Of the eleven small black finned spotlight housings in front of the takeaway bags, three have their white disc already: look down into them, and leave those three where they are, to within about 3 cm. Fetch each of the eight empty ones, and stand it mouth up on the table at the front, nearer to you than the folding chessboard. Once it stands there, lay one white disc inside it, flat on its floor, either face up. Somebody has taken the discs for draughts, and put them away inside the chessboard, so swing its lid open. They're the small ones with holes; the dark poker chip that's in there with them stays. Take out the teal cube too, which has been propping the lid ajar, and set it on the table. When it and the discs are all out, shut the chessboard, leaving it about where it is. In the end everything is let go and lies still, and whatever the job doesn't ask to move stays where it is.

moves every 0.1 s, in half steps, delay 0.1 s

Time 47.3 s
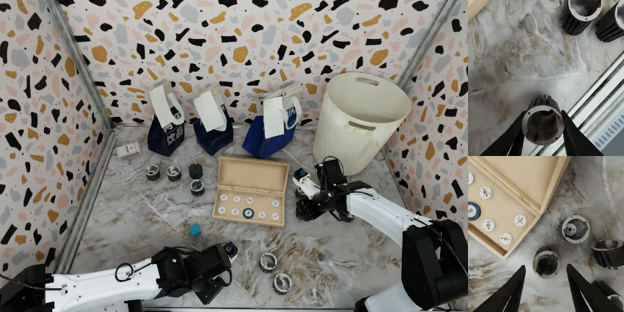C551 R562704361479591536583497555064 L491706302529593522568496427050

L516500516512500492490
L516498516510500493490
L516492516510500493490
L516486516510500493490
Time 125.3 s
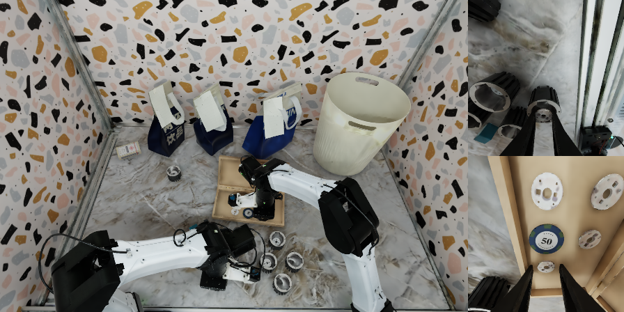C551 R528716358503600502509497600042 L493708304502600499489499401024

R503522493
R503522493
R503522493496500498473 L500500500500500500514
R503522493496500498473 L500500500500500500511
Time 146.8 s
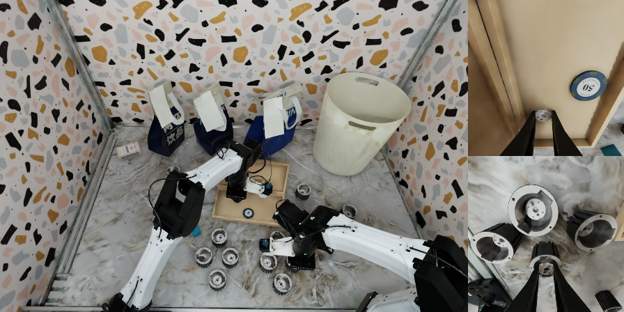C551 R549708318498600503510498599023 L506717374502600499489500401023

L491518497498500504492
L491518497496500505492
R498498501501500502514 L491488497
R498498501501500502512 L493458497498500504490
R498498501501500502508 L493430497
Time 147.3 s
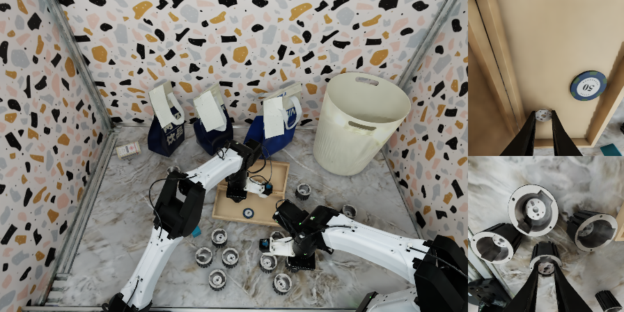C551 R549708318498600503510498599035 L507716374501600498489498401023

L493432497
L476418489503500501490
L458418477
L460418476
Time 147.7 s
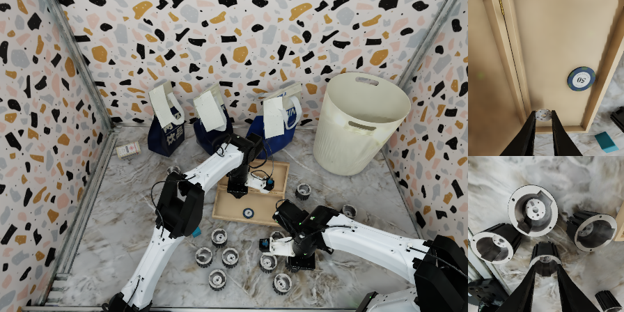C551 R549708318498600503510498599034 L506711374501600497489498401023

R494470506504500499500 L453414481508500497490
R493440512509500499500 L445424479511500495490
R492418517513502498500 L440440475509500496490
R492424534517502496538 L438448479516502494490
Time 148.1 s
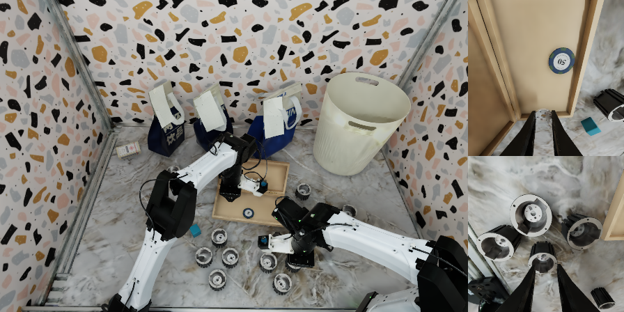C551 R547703320496600506510495599034 L499707368498600494491494401023

R492444546515504490538 L435454478517502493490
R491464562514504488521 L428456471517504493490
R487478574513506487500 L430452477519504492490
R486484577513504487500 L428454478521506491490
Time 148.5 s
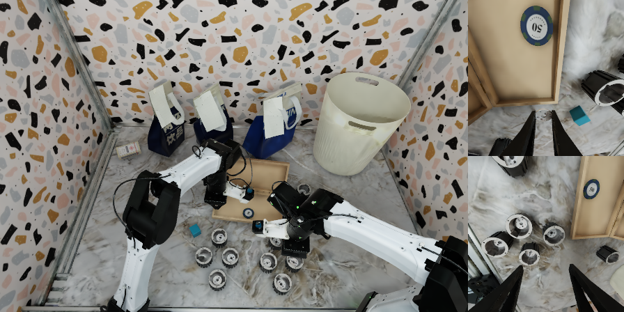C551 R542693328495599514510486598072 L488706361498600493492493401023

R485482582514504488500 L428458476519506492490
R483480583515502490500 L433462468517506493490
R481478583515502490500 L438464462518506495490
R481480583515502490500 L457466447518506495490
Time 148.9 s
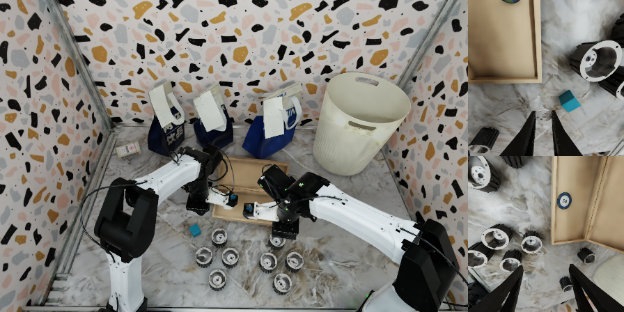C551 R537690341497598522511479597072 L476705354500600495492495400023

R481480583515502490500 L470468436518506495490
R483482583514502488500 L493468432516506494490
R483482583514502488500 L509472431516506494490
R486484587514502488500 L529474428514504496490
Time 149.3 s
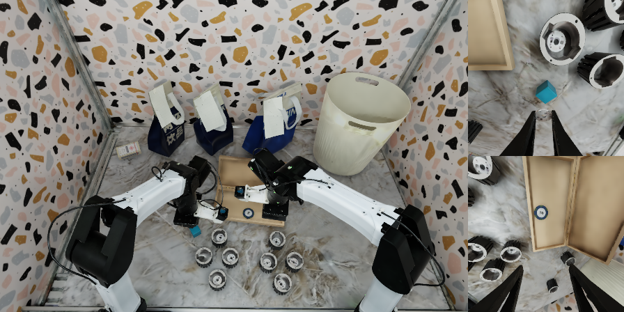C551 R531685354499596529511471595072 L471704342501600498491498400023

R490488586514502488500 L534478425514502496490
R497494589512504489500 L533478427513498494490
R502498590509504489500 L532480428513494494490
R508504562505502489500 L519480456511492495490
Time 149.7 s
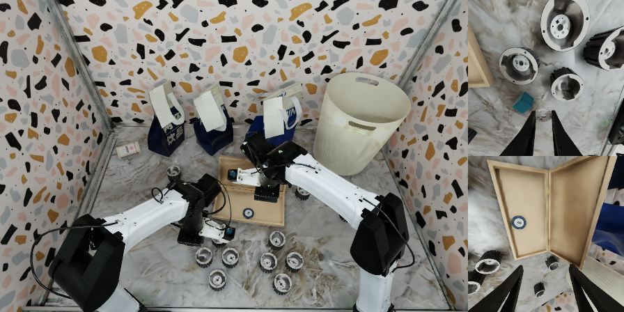C551 R527682368500593536511464593072 L477703329502600500486500401023

R513508556502502492500 L516492466509492496490
R516510549499500491500 L511504473509492496490
R513510556500502493500 L509510470509494496490
R512512540498502494500 L509500482511496495490
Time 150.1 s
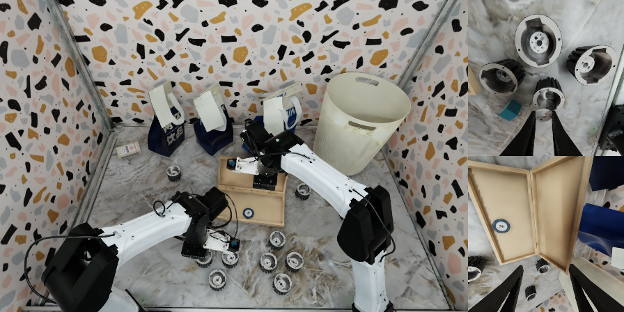C551 R527682377501592539511461592072 L480705321502600499487500401023

R514516529496500493500 L507488500513496494490
R511516524496500493500 L506482508513496494490
R511514527497500495500 L502482506511496495490
R512516526497502495500 L501482504511498495490
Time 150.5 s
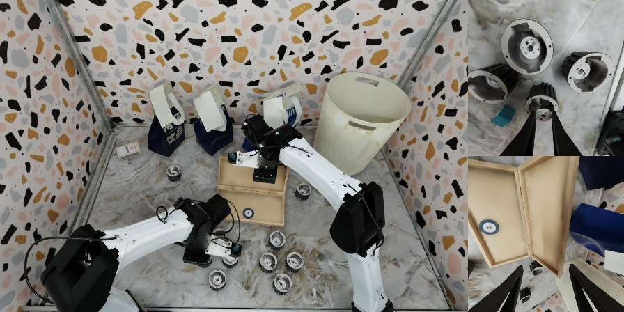C551 R527682383502592539511461591072 L481707320502600500489500401023

R512516521497502495500 L499482503511498495490
R512516521 L499484503509500496490
R511516519 L499490503
R512516521
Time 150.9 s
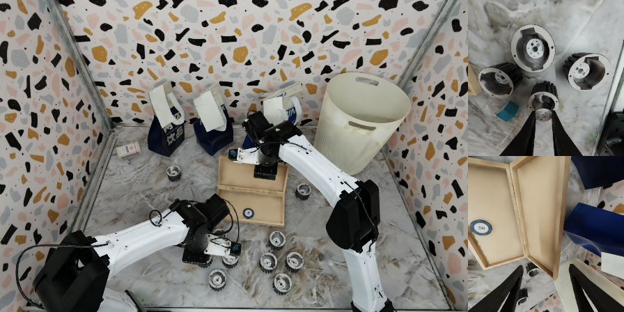C551 R528682386503592539510461591072 L481705320504600505490505401023

R511516517
R509516511
R508516504
R505516504
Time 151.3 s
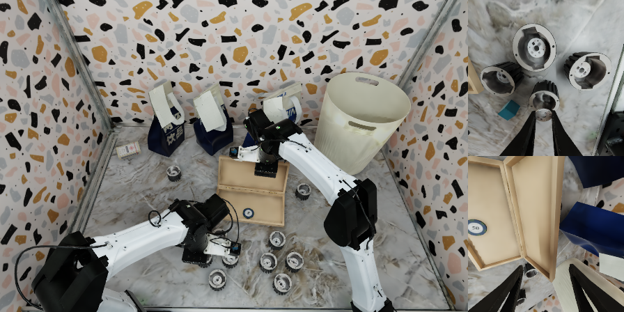C551 R529682388503592539510461591072 L481704320504600505490506401023

R505514504
R506508501
hold
hold
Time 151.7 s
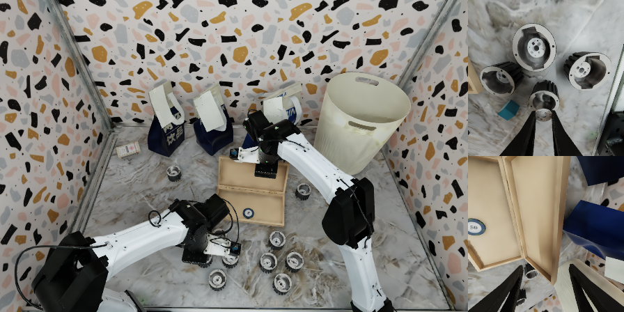C551 R529685388505593537510462592072 L481705320504600505490506401023

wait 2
L507508500496500498490
R498496501 L513514501495500496490
R495522511 L513520501492500498490
R493548522504500499500 L511524498491500501490
R491572533507500500500 L508518497493500500490
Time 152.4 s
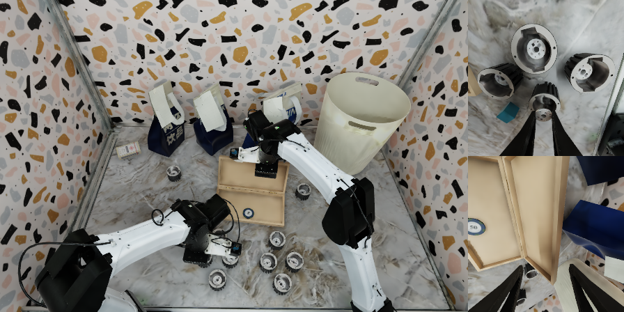C551 R529685389504592538511462592072 L481707320503600504489504401023

R489592538506500498500 L508510497
R492568534506500498500 L506504498
R494538528507500500500 L505504497
R493514500507500500500 L505504497
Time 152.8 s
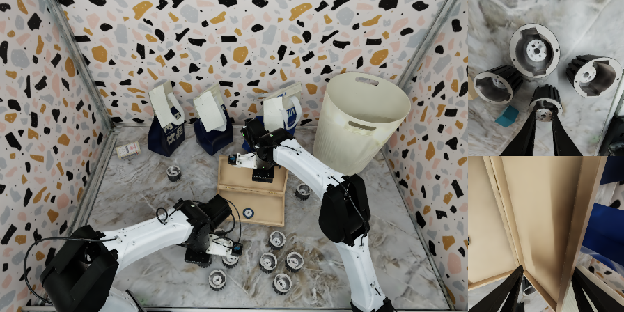C551 R528696392505592538510462592072 L482707321503600504489504401023

R492508477507500500500 L504504495
R489490452 L504504495496500498514
R481452443509498503500 L503502498496500498511
R475440423511498505478 L502502499497500499508
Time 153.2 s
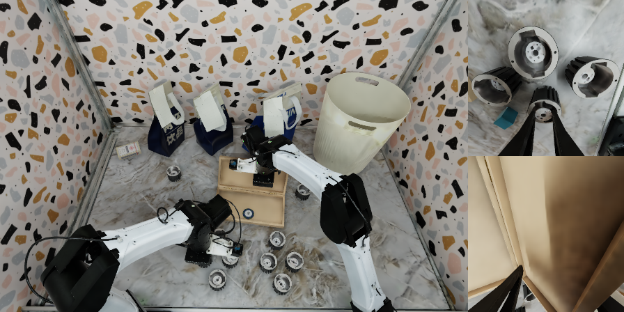C551 R529700389507592538510461592072 L482708320504600502489503401030

R475444411512498504478
R479464403520500501477 L497470502500486493500
R478484406527500501489 L496440501501470487500
R484490441524502503494 L497442499501472487500
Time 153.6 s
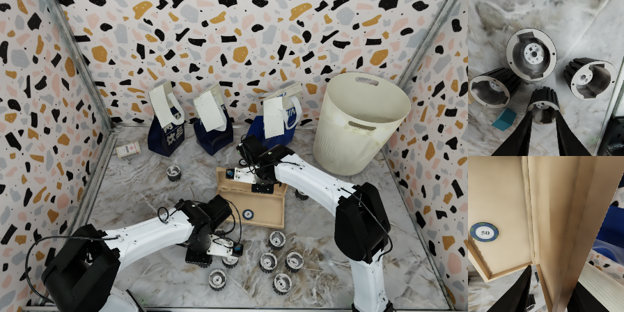C551 R527694375506590543507457590043 L482707320505600501491501400034

R485498452529504504500 L486430497505466482500
R484500458538506506500 L472432487502460482500
R492512448548508504500 L451436473501454480536
R484518443553504503500 L436444458500452478536
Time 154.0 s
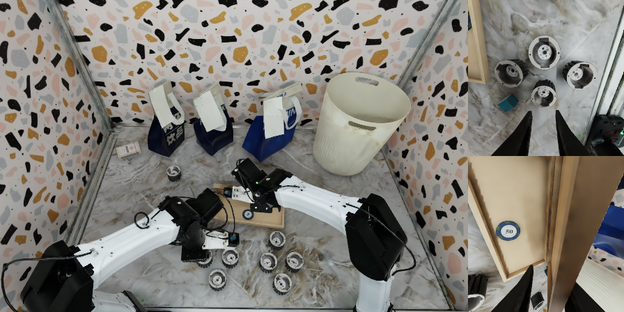C551 R526698364508585552505447585041 L480698319514599505508504400042

R482522462550506507500 L428458447497452481520
R485518481545508511500 L426466443497454481500
R483512497538510513500 L452478460497468488500
R484512498529510514500 L473490474496482493500
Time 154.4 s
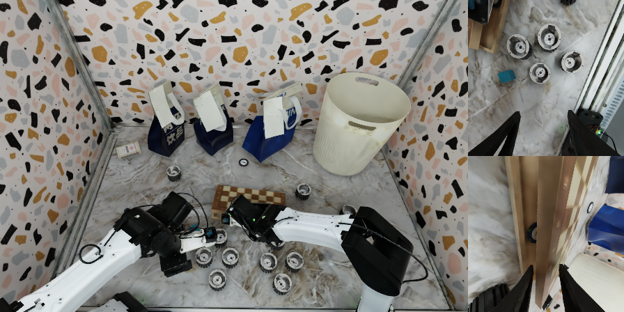C551 R525707354509574566501433575041 L468690312524596513535504406070

R487504502522508514500 L494500487494492499500
R491502504516506509500 L497502495496496501500
R493500478512506507500 L498500497
R490498456511504505500 L496498498
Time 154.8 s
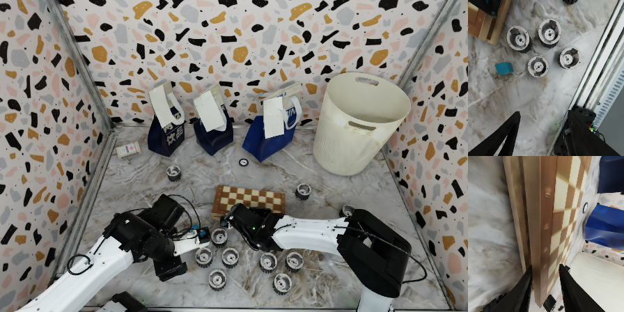C551 R524708354508571570505430571041 L468690311524597510537501407070

R493500457509504503500 L499496498
R501496473507504503500
R508468476497508509500
R509442463486510514500
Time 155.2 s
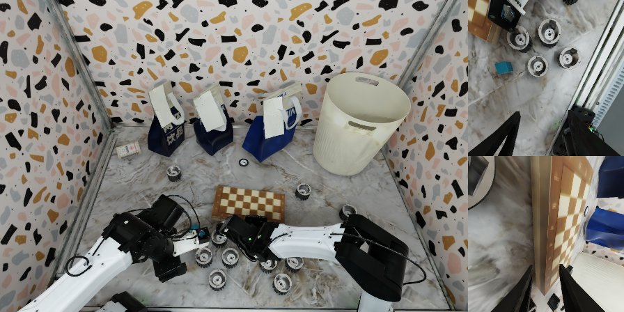C551 R521709348507571570505429571040 L468690311524596510537501407070

R505436461482510517500
R509430456477510523500
R522442442469508523500
R547460433464508522530
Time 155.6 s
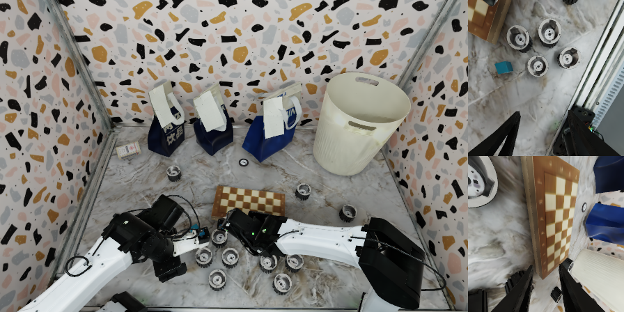C551 R522700344504577564513436576040 L468690311524596510537501407070

R557468431462508523530
R568480433464510522516
R577496427462508518500
R574502424461506517500
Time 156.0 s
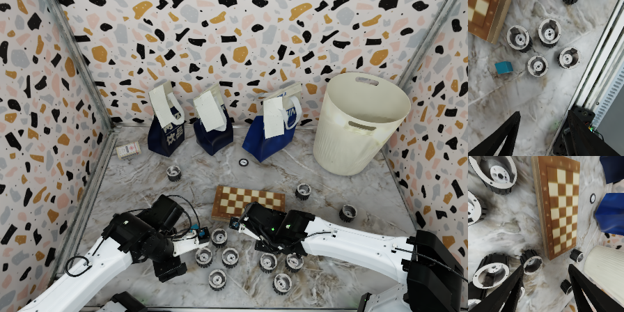C551 R530694336496586551522451584070 L468690311524596511537501407070

R571500426460506519500
R568496426461506521500
R568496426460504519500
R564498426463502517500
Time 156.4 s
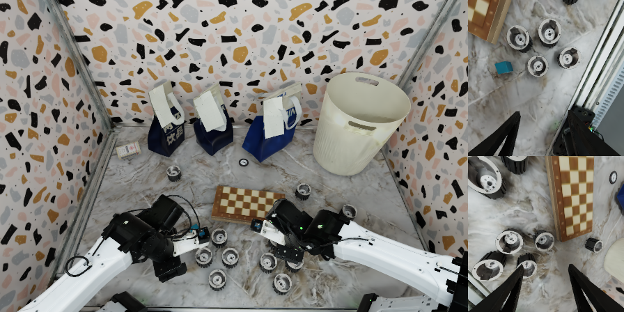C551 R541691327489593536530468590070 L468690311524596510537501407070

R554502430467500515500
R544504437470498513500
R528506452477496508500
R523506458480496506500
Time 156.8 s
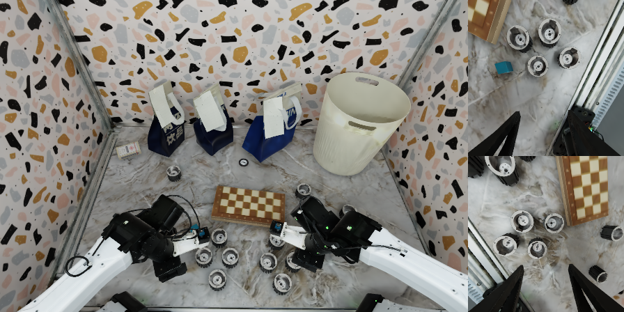C551 R550689319482596523536485592070 L468690311524596510537501407070

R521508462483496507500
R522506464486496507500
R519504468487496506500
R516504470489496505500
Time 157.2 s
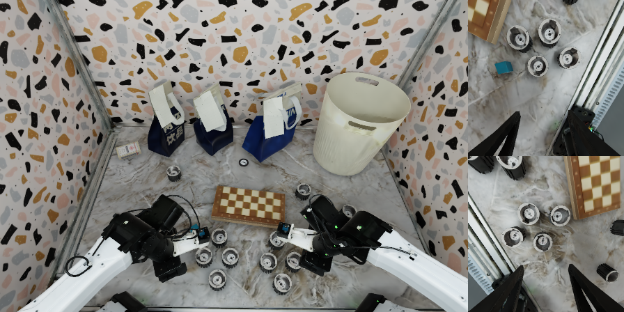C551 R553689316479596517536491593070 L468690311524596511537501407070

R516506473489496505500
R517506472489498505500
R516506473489498505500
R511506476491496504500
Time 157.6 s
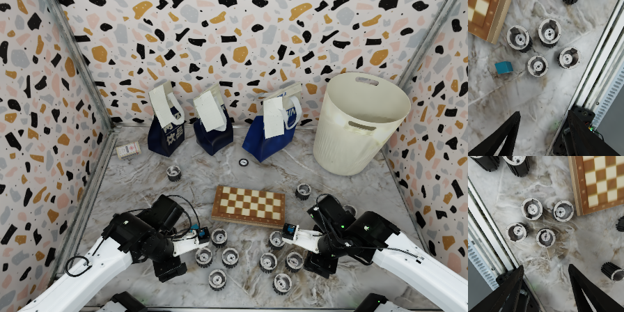C551 R555689314478596514537495593070 L468690311524596511537501407070

R506506479492496503500
R503508483495496503500
R503508486
R501506487
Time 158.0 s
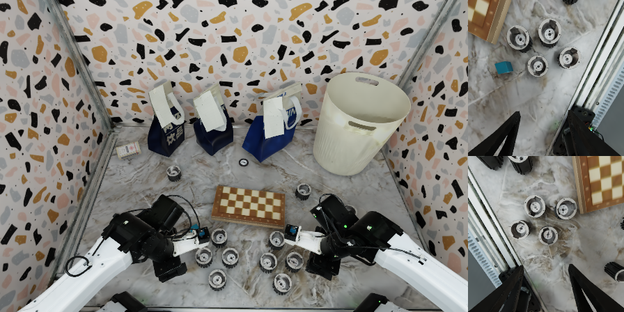C551 R556689313477597512536498593070 L468690311524596511537501407070

R501506487
R501504490
R500504493
R501502497
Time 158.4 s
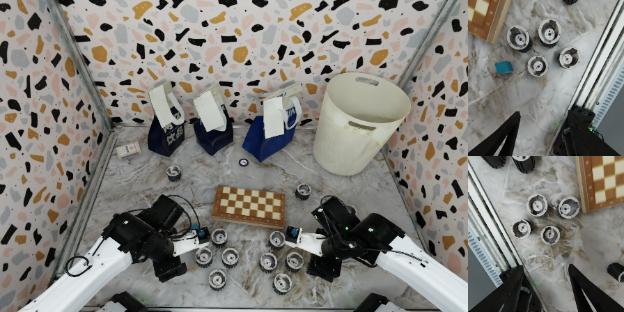C551 R556689312476596511535499593070 L468690311524596511537501407070

hold
hold
hold
hold
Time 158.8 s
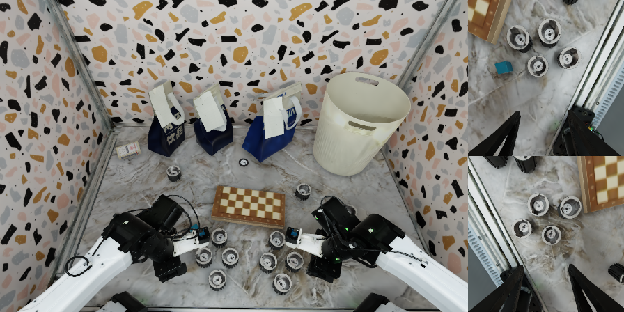C551 R556690312475596510535499594070 L468690311524596511537501407070

hold
hold
hold
hold
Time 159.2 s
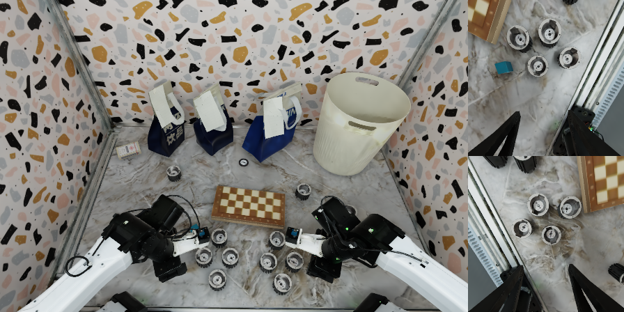C551 R556690312475596510535499594070 L468690311524596511537501407070

hold
hold
hold
hold
